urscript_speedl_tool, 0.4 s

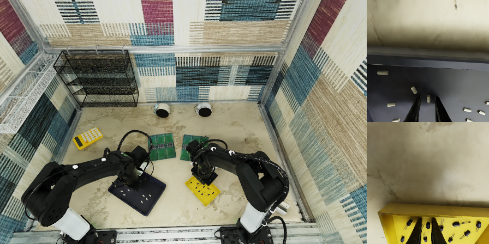R 84 866 356, 0 100 -2, 71 -1 -70, 12. L -223 866 332, 0 100 1, 89 0 -46, 19. Camera 884, 0 77 63, 100 1 0

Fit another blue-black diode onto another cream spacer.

speedl(in_tool([-0.001, -0.002, 0.006, 0.00, -0.01, -0.01]), a=5) # right
rq_move(255) # right
speedl(in_tool([-0.006, 0.000, 0.008, 0.00, -0.03, 0.01]), a=5) # left
rq_move(230) # left
